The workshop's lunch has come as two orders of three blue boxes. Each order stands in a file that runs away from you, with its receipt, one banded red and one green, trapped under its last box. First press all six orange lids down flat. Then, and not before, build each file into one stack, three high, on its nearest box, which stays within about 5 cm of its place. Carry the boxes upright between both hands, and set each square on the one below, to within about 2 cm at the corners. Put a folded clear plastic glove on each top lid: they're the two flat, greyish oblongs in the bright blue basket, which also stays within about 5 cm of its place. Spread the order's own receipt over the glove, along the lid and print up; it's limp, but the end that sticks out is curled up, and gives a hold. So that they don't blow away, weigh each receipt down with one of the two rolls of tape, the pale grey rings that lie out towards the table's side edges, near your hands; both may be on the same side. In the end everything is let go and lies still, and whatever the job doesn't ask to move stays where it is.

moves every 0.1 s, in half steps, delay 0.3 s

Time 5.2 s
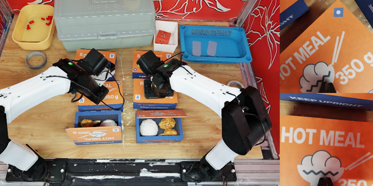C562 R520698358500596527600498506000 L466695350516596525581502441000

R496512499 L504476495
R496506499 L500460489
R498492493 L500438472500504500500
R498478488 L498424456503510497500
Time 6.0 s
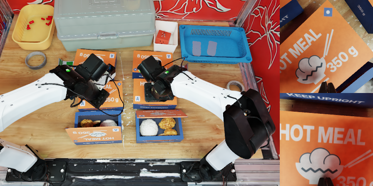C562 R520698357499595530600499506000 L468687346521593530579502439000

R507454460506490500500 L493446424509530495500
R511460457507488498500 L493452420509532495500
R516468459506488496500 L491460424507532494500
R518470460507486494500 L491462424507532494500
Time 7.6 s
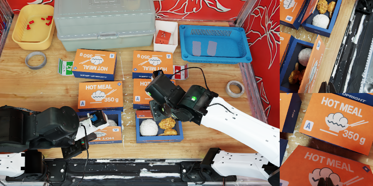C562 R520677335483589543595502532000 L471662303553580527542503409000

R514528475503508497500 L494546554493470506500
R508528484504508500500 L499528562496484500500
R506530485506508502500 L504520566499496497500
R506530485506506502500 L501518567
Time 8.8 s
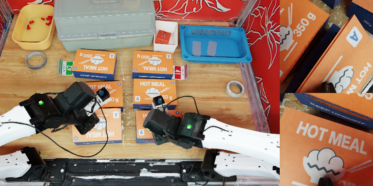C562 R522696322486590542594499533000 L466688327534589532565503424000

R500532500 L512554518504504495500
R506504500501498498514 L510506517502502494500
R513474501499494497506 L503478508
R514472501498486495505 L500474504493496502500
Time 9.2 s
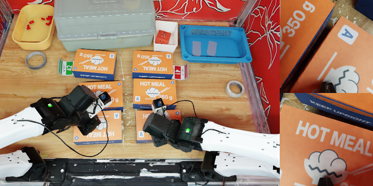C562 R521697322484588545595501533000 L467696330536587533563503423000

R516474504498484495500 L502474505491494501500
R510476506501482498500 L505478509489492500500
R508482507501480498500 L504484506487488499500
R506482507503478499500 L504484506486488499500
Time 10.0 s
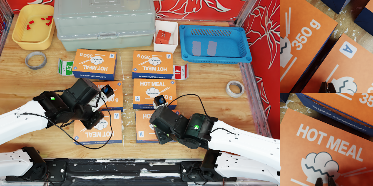C562 R523694324479588542590500544005 L470692333536588531567499425000

R500494500 L498496499494496500500
R502494501 L500494500496496500500
R501494503 L500494500
R501494503 L499496502
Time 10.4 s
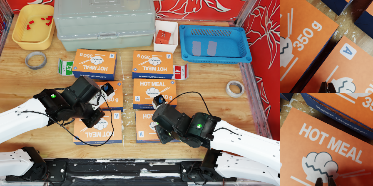C562 R523694323478588541588500547005 L470692333535589530568498426000

R502496501
hold
hold
hold
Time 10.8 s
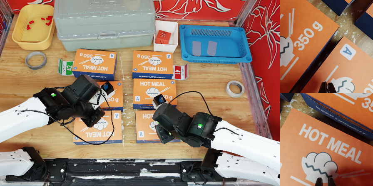C562 R523693324477588541588500548005 L469691333535589529569497428000

hold
hold
hold
R503494514502484501505 L511496511493490497500
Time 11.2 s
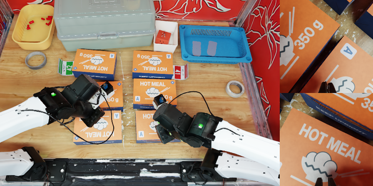C562 R523693324477588541588500548005 L469691333535589529569497428000

R508490529504468501505 L520494521483482493500
R515490543506454502511 L531492531477474493500
R512492546507442505509 L532494534473468492500
R510494547507434505514 L536498534472468493500
R509496549507428505510 L536500534471466493500
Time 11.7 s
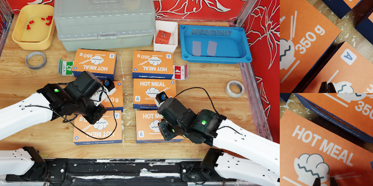C562 R527692328475588540585500552013 L472690336534590526574491433000

R507492554509424506515 L537502536471466493500
R506486561510424508511 L537504536471466493500
R505484562511422511515 L537506536470466495500
R507484559513424511510 L537508536470466495500
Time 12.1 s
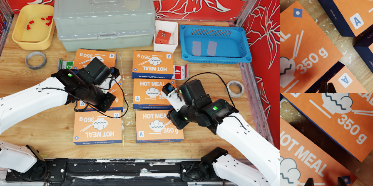C562 R533692336467589533572501569032 L479690343534592520583481448000

R507490552511424511514 L536510534468466494500
R509498542507428509510 L531512530468466494500
R501500520503444508505 L518512514475474497500
R500504511501450509508 L515512510477478499500
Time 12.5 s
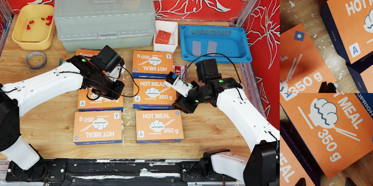C562 R538691348457587524549500587050 L486690351535593514590472466000

R500504504499456508508 L514512508478480500500
R505506510496460509505 L516512513479480498500
R503508503496470509500 L509514506483484500500
R499506497494472509507 L504512501483486500500
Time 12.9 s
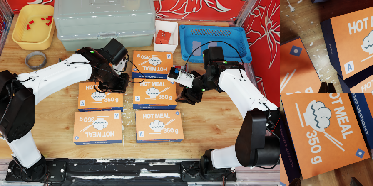C562 R540691353451586515526498597062 L490691355536593509592467480000

R497508492493476508507 L504510501485488500500
R497508497493478508500 L507510505487488501500
R498508495493480508500 L505514504487490501500
R498508495492480510500 L506514502487490501500
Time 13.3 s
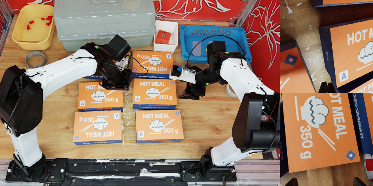C562 R543691357449586510513496599069 L492692357537593506593464490000

R498508495490482509500 L504514501487490501500
R497508492490486509500 L502512501488492502500
R493508486490490509500 L499512497491494501500
R490506481490494509500 L496512494493498502500
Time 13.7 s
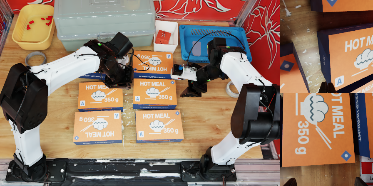C562 R544692359448585506504495600069 L494692358537593504593463496000

R490504481488496508500 L495512491495498502500
R491506484488498508500 L495512491494500504500
R491506484489500506500 L495512491494500504500
R493506486489500506500 L497512492
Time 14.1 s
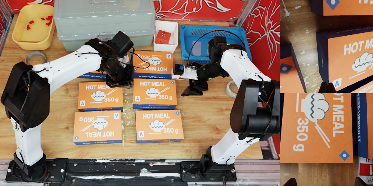C562 R545692359448585505500494600069 L495692359538593503593462499000

R494502489492500503500 L498508495
R497502492 L499504497
hold
hold
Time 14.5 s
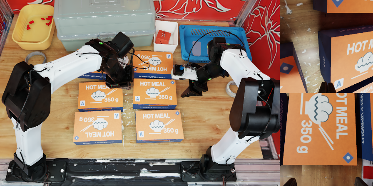C562 R544692357445584501499499600069 L494694358536593501593464500000

hold
hold
R504530501502502501500 L502526501
R506560502 L503554499
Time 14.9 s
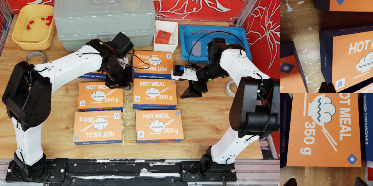C562 R543692357445584500499500600069 L494694358536593501593464500000

R506566500 L503560499502500501500
R504576501 L504572500
R499574508 L511572504
R496558509506502500500 L515554506505500498500
R493542508 L515536506505500498500
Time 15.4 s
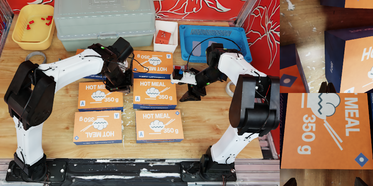C562 R544700356445583498500502600069 L493702357535594499594465501000

R487520510506502500500 L517516505507500498500
R482510508 L517514500
R476510501 L520512497
R472510495 L523510496
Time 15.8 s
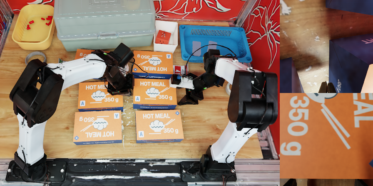C562 R544707357445583501501500600069 L495707359537593501593463501000

R477506493499500504500 L525498503506502496500
R481502493499500508500 L529484509509504488500
R486502492500498506500 L526482510509504488500
R486502492500498506500 L524482510509504488500
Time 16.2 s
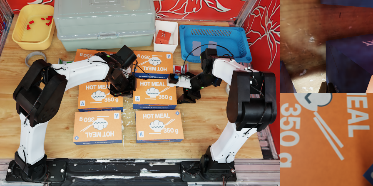C562 R541707358445583501501499600069 L497709357536593500593464501000

R486502492500498506500 L524482510508504490500
R486502492500498506500 L524482510508504490500
R486502492500498506500 L522482509508502490500
R486502492500498506500 L522482509508502490500
R474492490500496511500 L546466509512508481500
R463484490500494515500 L563454510515510474500
R459480488500494517500 L571448511516512470500
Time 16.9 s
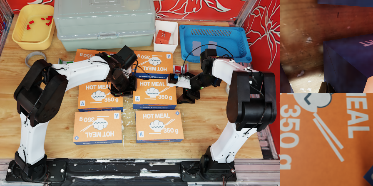C562 R541707358444583502501499600069 L498709357537593500593463501000

R459472490502494518500 L573434512517512468500
R457462494503494519500 L576420515520512465500
R460454493503492519500 L576412515520512465500
R460446493505492519500 L575404512521512463500
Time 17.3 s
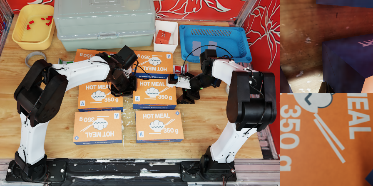C562 R541707358443582502501499600069 L498709357537593500593463501000

R461432491505492519500 L574388510521512463500
R461420489507494520500 L574376508523512464500
R461426491505494519500 L575380510521512463500
R460438493505494519500 L575394512521512463500
R461452495503492519500 L575408512521512463500
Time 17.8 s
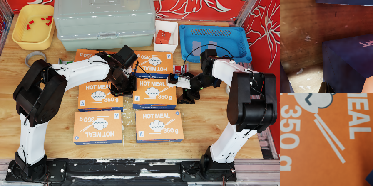C562 R541705357443582503501498600069 L498707357537593500593463501000

R461458495502492518500 L575414512521512463500
R461458495502492518500 L575414512521512463500
R461458495502492518500 L575414512521512463500
R461458495502492518500 L575414512521512463500
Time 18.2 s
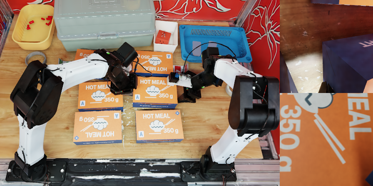C562 R541702357443582504501496600069 L498704357537593500593463500000

R461458495503492519500 L575414512521512463500
R464436492502490518500 L577392507521510463500
R467412491500488517500 L579368501521508463500
R467414491502490518500 L578370503521508463500
R470394488502488518500 L584348499522506461500
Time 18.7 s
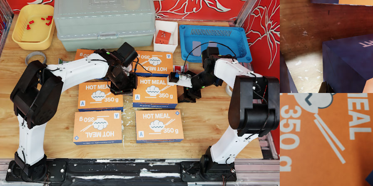C562 R541702357443582503501497600069 L498704357536593500593464500000

R471414482499490519500 L583368496520508461500
R471394480497488518500 L589350492521508459500
R470414477497490518500 L586368495521510459500
R469428479499492519500 L584384499521512459500
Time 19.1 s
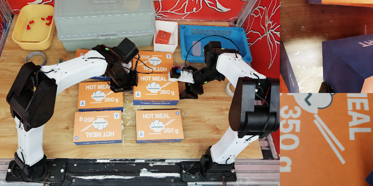C562 R541693357443582502498497600069 L498695356536593503593464503000

R471416465497492518500 L586372484521512459500
R470426467497492518500 L587380487521512459500
R474398457499490519500 L588354479523510458500
R473412466501492520500 L587366487523510458500
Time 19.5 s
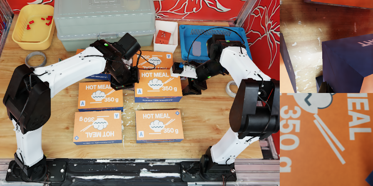C562 R542688356443582499496498600069 L499689354535593503593464505000

R471428469499494519500 L585382493523512458500
R468446444495496519500 L581402474519514456500
R470456419492498520500 L580414454519516458500
R471458411492500520500 L581416448519516458500
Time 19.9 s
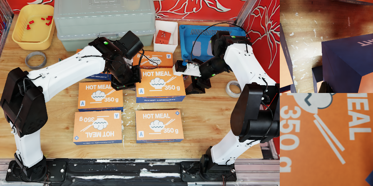C562 R543680354443582499495498600069 L500681351535593505593465506000

R470468402494502521500 L584428441519518456500
R470480402496504522500 L582440444521518452500
R469484421496504522500 L583444459521516452500
R471482431498504521500 L585442469522512451500
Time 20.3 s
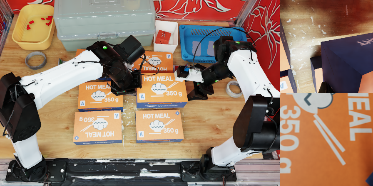C562 R543679344443582499496499600069 L500679342535594503594465504000

R474482445498502521500 L586438483522508451500
R475484443498502521500 L587438481522506451500
R475482449498502521500 L585436486522506451500
R475480456498500521500 L585432493522504451500
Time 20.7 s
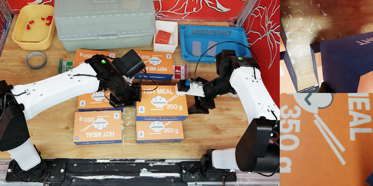C562 R543681333443582499498500600069 L500682332536593501593464501000

R474478462496498520500 L587428498522502451500
R475478464496498520500 L585426501522502451500
R476476467496498520500 L587426504522502451500
R477476465496498520500 L587426504522504451500
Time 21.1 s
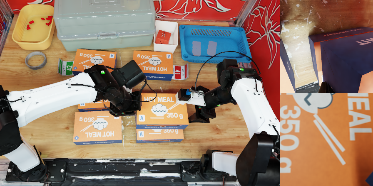C562 R543683327443582499499500600069 L501684326536593501593464502000

R476476467495498519500 L586426506522502451500
R475478464495498519500 L586426506522502451500
R476476469495498519500 L586426510522504451500
R476476473495498519500 L586424517522506451500
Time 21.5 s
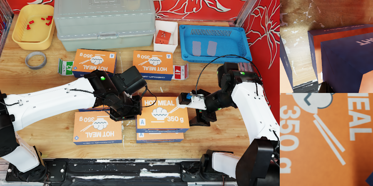C562 R544684325443582499497500600069 L501684323536593503593464503000

R476474480495500519500 L586422523522506451500
R473474481495500519500 L586422523522506451500
R474474479495500519500 L586422523522506451500
R473474481495500519500 L586422523522506451500
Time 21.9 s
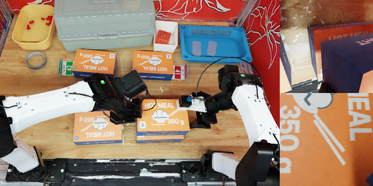C562 R544684323443582498497500600069 L501684321536593503593464504000

R473474481495500519500 L586422523522506451500
R473474481495500519500 L586422523522506451500
R473474481495500519500 L586422523522506451500
R477494487495498517500 L581446528523506453500
R481512493494498515500 L580470532522504455500
R481524493494498515500 L580484532521504457500
R481526493494498515500 L582486532521504457500
R488520493498498510500 L570490530518504464500
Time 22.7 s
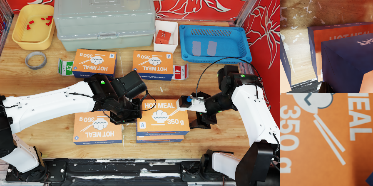C562 R544686323443582498497500600069 L501687321536593503593464505000

R492516493497498507500 L558496527515502472500
R505506498500500500500 L533500526510500485500
R516502502501500492500 L506506522508496497500
R531498504503500486500 L481506516505496504500
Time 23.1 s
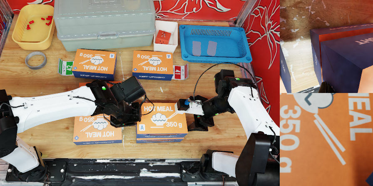C562 R544692323443582496496502600069 L501693321537593503593463504000

R545496505504502480500 L453508510501494513500
R547484501504500480500 L447494503501496513500
R548474498503500482500 L442482501502496512500
R535450499500502485500 L439466495503504510514
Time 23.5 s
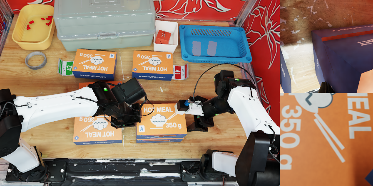C562 R545692323443582497496501600069 L501694321536593503593464505000

R523430501495504490500 L442456494503512508506
R509424516490516487493 L435476502510526508506
R498430527480528486493 L433494512517536507500
R489446534470540484488 L427512516520542508508
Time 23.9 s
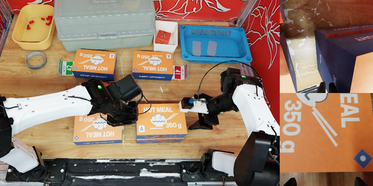C562 R548686325445583499497500600069 L497689322537593504593463503009

R485454539464548482492 L421526514524546510506
R481470544467554480489 L422526517525550508510
R478482545468558479492 L425520520526552506507
R473500547472560478488 L426512524526552504511
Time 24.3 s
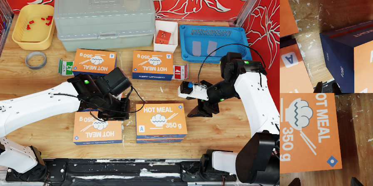C562 R543676332446584499509508599056 L490687325539592506591463485013

R469508557476562478492 L424510524527554502508
R464518563480562479489 L418508522527556502512
R459522570484562481492 L417506519527556502508
R456526573488562482489 L416506516525558503512
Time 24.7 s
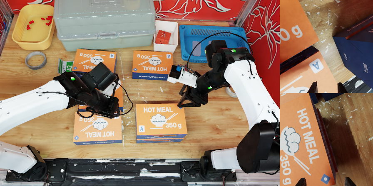C562 R534675338450586494531524592041 L480688332541591508585465461027

R454526574490562481493 L416508512522558504509
R451526575494564483490 L415512507522558504512
R448524576495564485493 L419514503520560504508
R443522574496564488490 L425516500521560502510
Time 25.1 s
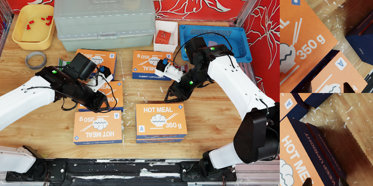C562 R524681343454588492553535577028 L469687340545588512573471438042

R437520572495564490493 L430518503521560502507
R432518570497564490491 L434522504522560500509
R429516566497564492494 L439526506520560499506
R454506561503550493500 L460518497513548499500
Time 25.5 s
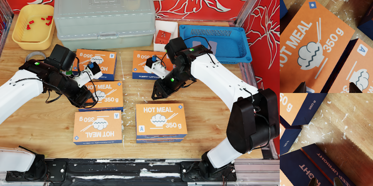C562 R514687349457590493572539558016 L458686347549586514556481419056

R459500559505546493500 L467514496513544499506
R463498556507544494500 L472510495512540496505
R458500552507542494500 L464512499510536497500
R468498548509534495500 L473510492505528498500
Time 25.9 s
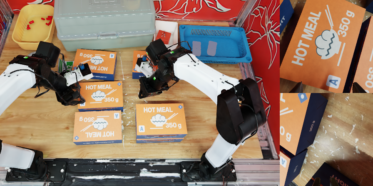C562 R504692352458591494583541537010 L451689351552585511536490407063

R476496549510530495490 L481510488503524497505
R480492550512528496490 L484508485501522496505
R479492548514524497500 L482510486499518497500
R480494546515522495500 L482510486499516497500
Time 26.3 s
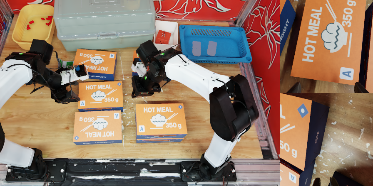C562 R498694353459591494588541523000 L448690355554584512523499403068

R482494545515520495500 L485508483497514497500
R484492547515520495500 L487508484497514497500
R484492547515520495500 L487508484495512496500
R486490546515518495500 L488508482494512498500
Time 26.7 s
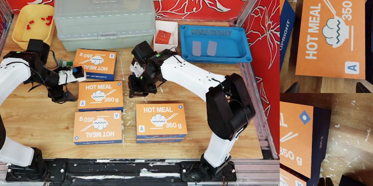C562 R495695353459591495590541516000 L445691357555583512516504401070

R491490546517514496500 L491506479493508497500
R497488546517512496500 L494504476491506496500
R499488545519510497500 L497502475489502496500
R501488546519508497500 L497502475488500497500
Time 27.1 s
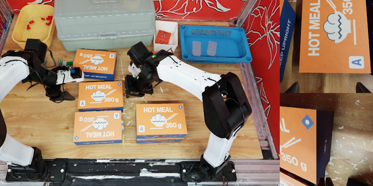C562 R492696354459591495591541510000 L444692358555583512510507401070

R502488544519508497500 L497502475486500497500
R502488544519508495500 L497504475486500497500
R502490539517508496500 L498502478488500497500
R503494529512506496500 L500502483492500499500
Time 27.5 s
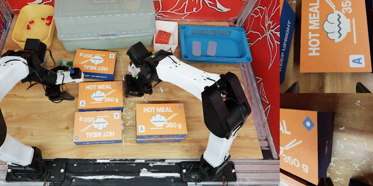C562 R492696355459591497591541509000 L444692358556582511509507401070

R506500517508504497500 L500502489
R505502509 L500502494
R503502503
hold
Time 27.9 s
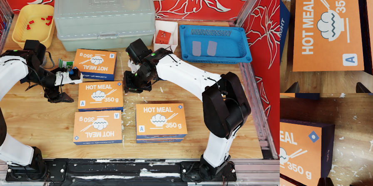C562 R492694359460591504591540510000 L444692355556582507509502400070

hold
hold
R498528495503498499500 L498532499
R497556492507498498500 L498562499
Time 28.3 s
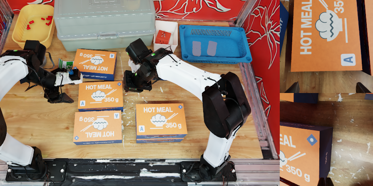C562 R492694360460592505592539510000 L444692355556582507509502400070

R499562491505500498500 L498564499
R495572490 L501568509
R488568497 L503564519507500498500
R486554499 L506552517507498498500
R487538495 L507536514506498500500
